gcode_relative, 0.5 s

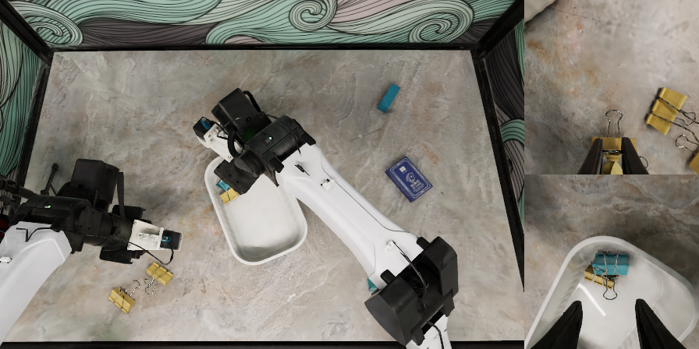R 381 55 106, 13 35 -93, 80 -59 -11, 45. L 248 228 61, -2 -29 -96, -99 15 -2, 19. Camera 166 -4 753, 30 1 -95, 0 -100 -1

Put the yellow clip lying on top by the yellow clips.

T1 G91 G1 X3.1 Y7.2 Z-0.7 A0.8 B-0.2 C-0.5 S45.7
T2 G91 G1 X-0.2 Y0.2 Z-6.4 A0.0 B-0.2 C-0.1 S0.0
